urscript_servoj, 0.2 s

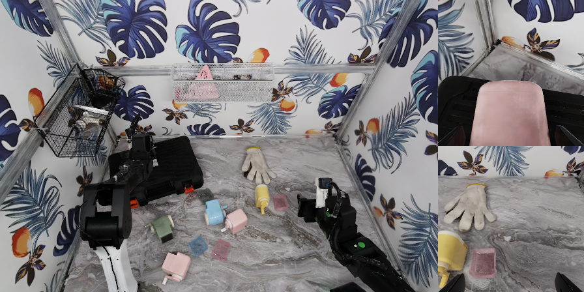R joints 16 45 27 -9 14 7, 298 -263 178, 89 0 -45, 0 -100 0, 80. L joints 0 115 79 3 -24 -16, 554 385 135, 74 43 -51, 50 -87 -1, 80. Camera -96 56 872, 67 -1 -74, -2 -100 0
servoj([0.2818, 0.7883, 0.4784, -0.1562, 0.2473, 0.1196]) # right
rq_move(35) # right
servoj([0.0044, 2.0126, 1.3838, 0.0442, -0.4264, -0.2708]) # left
rq_move(35) # left

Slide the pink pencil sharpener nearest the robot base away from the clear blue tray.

rq_move(34) # right
servoj([-0.0390, 1.8508, 1.3358, -0.1106, -0.4661, -0.3238]) # left
